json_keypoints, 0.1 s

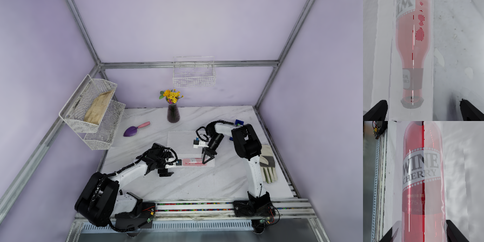R 256 -71 35, -60 53 -60, 71 0 -70, 51. L 225 122 49, 28 -52 -81, -95 0 -32, 86. Camera -146 61 888, 65 0 -76, -2 -100 -1
{"right": {"points": [328.0, -134.5, 107.1, 230.8, -71.4, 59.7, 281.7, -71.1, 9.6]}, "left": {"points": [192.4, 183.8, 145.9, 175.3, 121.9, 31.5, 275.6, 122.0, 65.5]}}

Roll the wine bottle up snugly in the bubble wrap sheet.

{"right": {"points": [327.9, -134.2, 107.9, 234.3, -72.2, 55.8, 277.4, -71.9, 13.6]}, "left": {"points": [207.2, 183.8, 146.0, 189.0, 120.9, 32.4, 289.3, 120.1, 66.0]}}
